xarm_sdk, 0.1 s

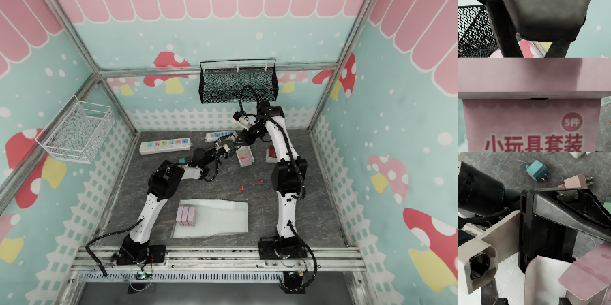R 421 -131 244, 7 75 -66, 84 -41 -37, 32. L 468 -121 191, 36 -86 35, -61 -50 -61, 65. Camera -152 -93 922, 60 0 -80, -3 -100 -2
right.set_servo_cartesian([420.7, -130.8, 243.8, -150.9, -40.6, 44.2])
right.set_gripper_position(289)
left.set_servo_cartesian([468.3, -120.8, 190.9, -60.4, -45.0, -179.2])
left.set_gripper_position(594)

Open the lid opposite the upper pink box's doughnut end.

right.set_servo_cartesian([420.3, -130.9, 243.6, -150.8, -40.6, 44.1])
right.set_gripper_position(266)
left.set_servo_cartesian([468.2, -120.7, 191.0, -60.3, -45.0, -179.2])
left.set_gripper_position(556)
